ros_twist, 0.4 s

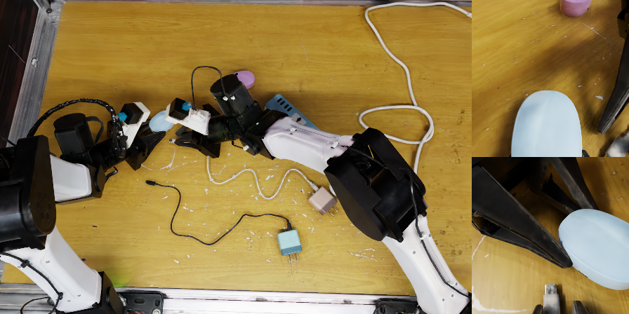R 360 196 14, 0 86 -52, 99 -6 -11, 21. L 378 256 18, 64 -64 -42, -70 -71 0, 38. Camera 49 59 793, 33 2 -95, 3 -100 -1

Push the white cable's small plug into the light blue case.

right_twist: {linear: {x: -0.001, y: -0.002, z: 0.000}, angular: {x: 0.00, y: 0.00, z: 0.00}}
right_gripper: {position: 0.015}
left_twist: {linear: {x: 0.000, y: 0.000, z: 0.000}, angular: {x: 0.00, y: 0.00, z: 0.00}}
left_gripper: {position: 0.031}
